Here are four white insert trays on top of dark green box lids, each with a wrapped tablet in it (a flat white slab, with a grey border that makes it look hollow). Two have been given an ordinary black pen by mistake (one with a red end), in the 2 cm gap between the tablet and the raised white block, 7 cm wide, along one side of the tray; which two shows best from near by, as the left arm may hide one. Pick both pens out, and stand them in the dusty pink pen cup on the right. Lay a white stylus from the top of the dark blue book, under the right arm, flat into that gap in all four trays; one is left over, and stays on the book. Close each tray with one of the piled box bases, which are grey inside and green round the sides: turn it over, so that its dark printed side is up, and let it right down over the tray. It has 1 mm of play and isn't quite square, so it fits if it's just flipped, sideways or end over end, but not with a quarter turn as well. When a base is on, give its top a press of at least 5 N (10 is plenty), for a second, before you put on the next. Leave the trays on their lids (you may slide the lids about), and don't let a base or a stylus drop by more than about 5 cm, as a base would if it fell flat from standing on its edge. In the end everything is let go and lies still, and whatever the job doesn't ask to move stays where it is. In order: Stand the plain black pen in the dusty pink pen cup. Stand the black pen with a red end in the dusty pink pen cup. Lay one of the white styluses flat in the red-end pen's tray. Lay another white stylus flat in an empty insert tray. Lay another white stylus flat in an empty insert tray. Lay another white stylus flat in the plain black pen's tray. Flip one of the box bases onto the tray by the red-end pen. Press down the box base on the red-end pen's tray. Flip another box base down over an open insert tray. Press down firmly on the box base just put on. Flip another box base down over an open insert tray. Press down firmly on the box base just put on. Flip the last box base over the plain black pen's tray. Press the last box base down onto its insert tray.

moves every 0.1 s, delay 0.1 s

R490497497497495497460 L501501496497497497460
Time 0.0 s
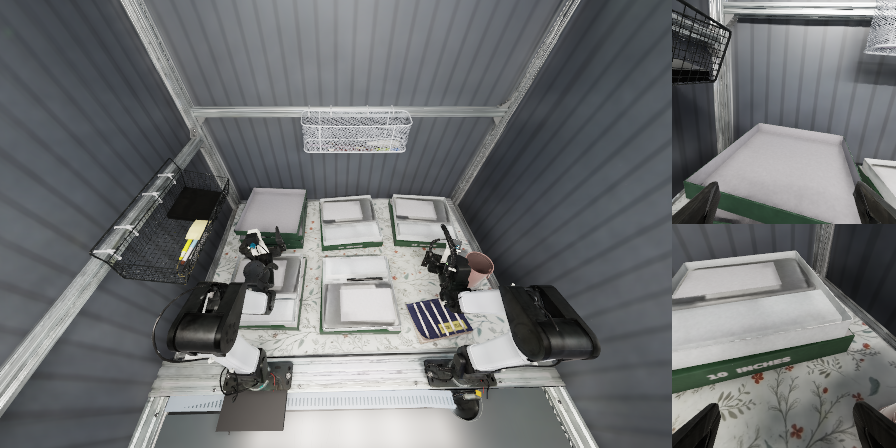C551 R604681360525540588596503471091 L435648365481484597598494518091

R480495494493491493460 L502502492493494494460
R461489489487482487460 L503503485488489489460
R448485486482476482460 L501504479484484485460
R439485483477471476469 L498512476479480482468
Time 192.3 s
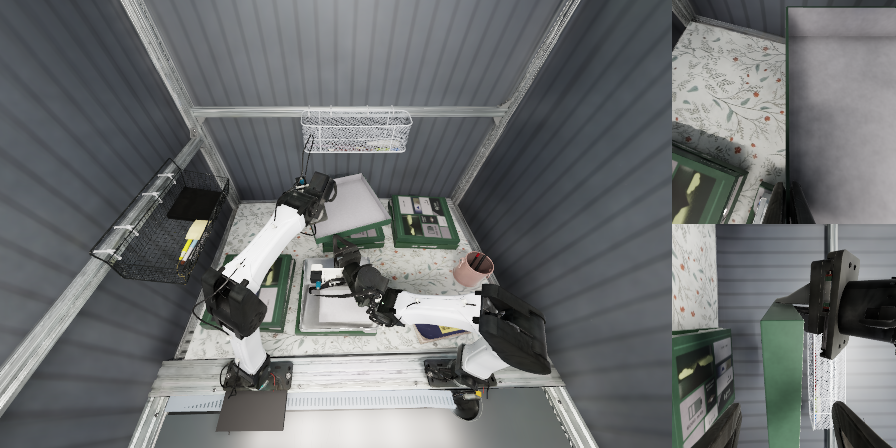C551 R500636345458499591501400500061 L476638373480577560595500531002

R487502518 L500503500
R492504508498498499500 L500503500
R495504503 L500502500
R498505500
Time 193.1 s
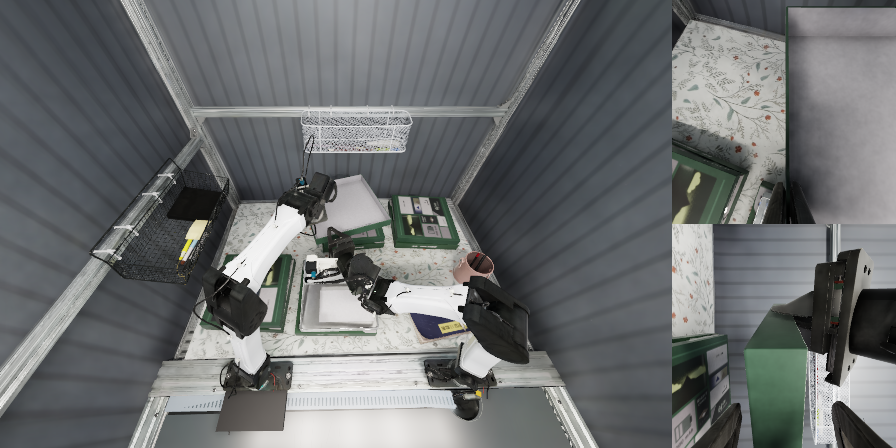C551 R496636351457500590500400500061 L475639373480578559595501531002

hold
hold
hold
hold
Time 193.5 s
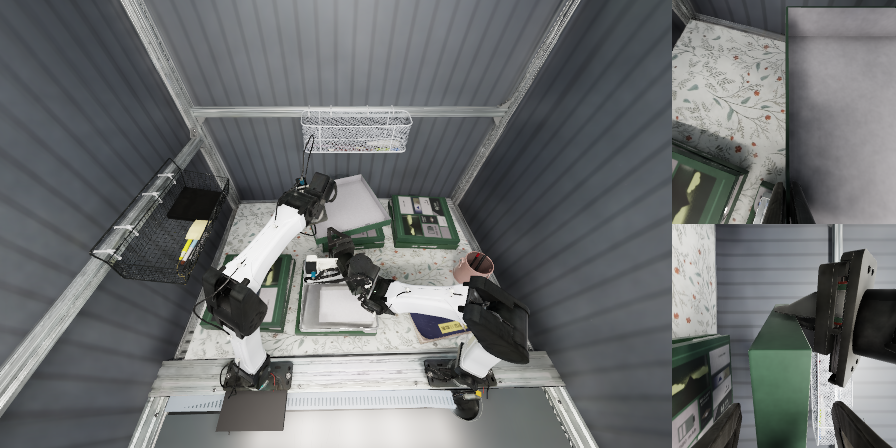C551 R496637351457501590500400501061 L475639373480578559595501531002

hold
R500500500500500500460
R500499500500500500460
R500499500500500500460
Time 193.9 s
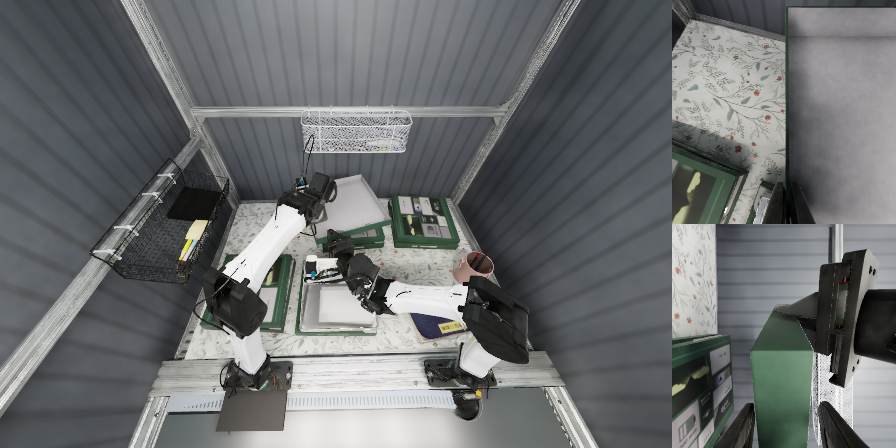C551 R496638351457502590499400502030 L475639373480578560595500531002

R500497499501500500470
R500498499501500500470
R500497499501500500470
R501497500
R501498500
R501498500
R500498499
R500498499
R501498500
R501498500
R501498500
R500498499
R501498500
R501498500
R501498500
R500498499
R500498500 L500501500500500501528
R501498500 L500501500500500501528
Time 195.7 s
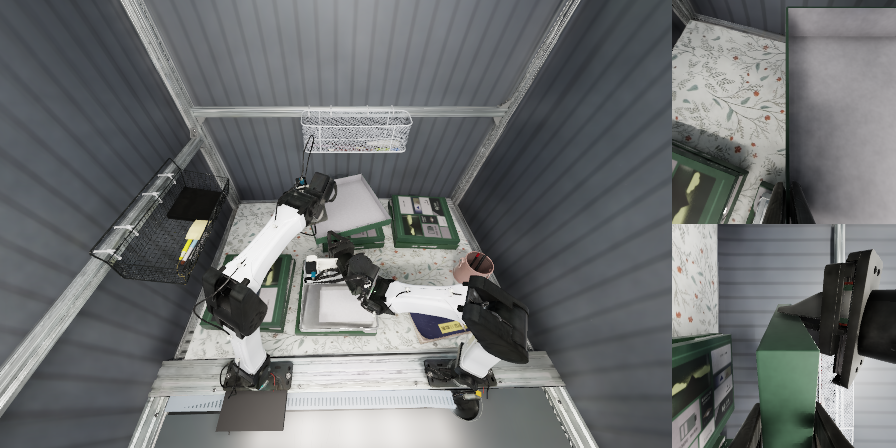C551 R496638351457502590499400501030 L476639373480578560595500531006

L499501500500500501520
hold
hold
hold
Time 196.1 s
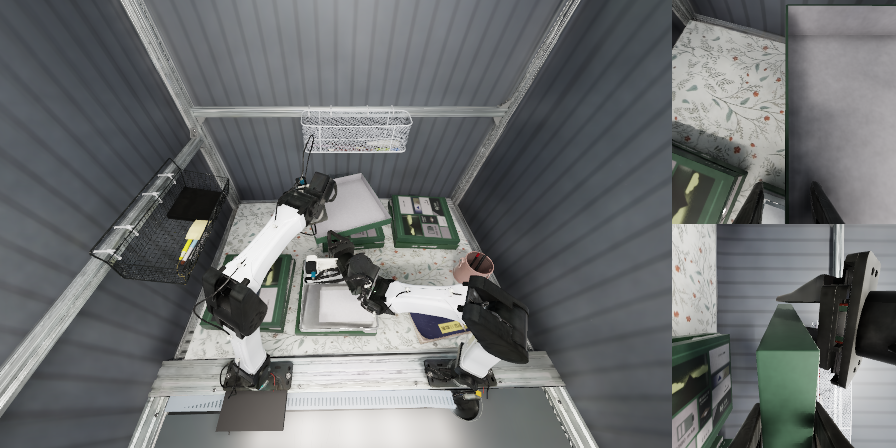C551 R496637351457501590499400501030 L476639373480578560595500532029

L499490499
L498480499
L491470497
L483468493
L470480486497501503500
